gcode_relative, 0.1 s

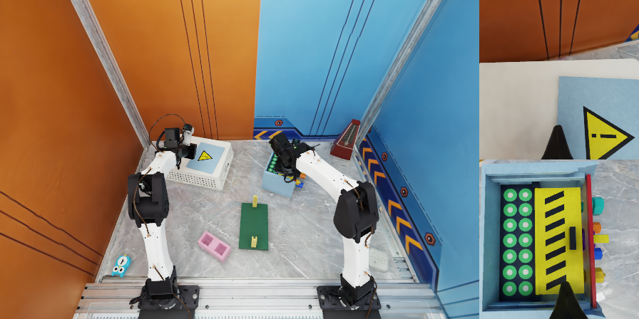R 443 -142 149, 45 -19 -87, -37 -93 2, 0. L 588 291 130, 73 -22 -64, -27 -96 1, 0. Camera -127 61 900, 64 0 -77, 0 -100 0

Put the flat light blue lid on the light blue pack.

T2 G91 G1 X4.1 Y5.7 Z-5.2 A0.0 B-0.2 C0.0 S0.0
